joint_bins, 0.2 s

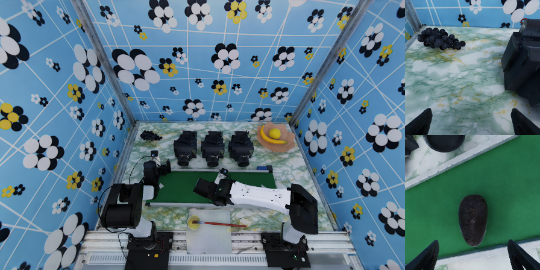R joints 69 101 74 -50 24 88, 198 15 103, 45 5 -89, -33 -92 -22, 84. L joints 1 89 20 44 -1 -1, 380 313 74, 90 2 -44, 4 -100 2, 93. Camera -105 70 923, 62 0 -78, 1 -100 0

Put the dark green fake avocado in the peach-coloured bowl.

123 133 119 146 125 119 232 128 128 128 128 128 128 255
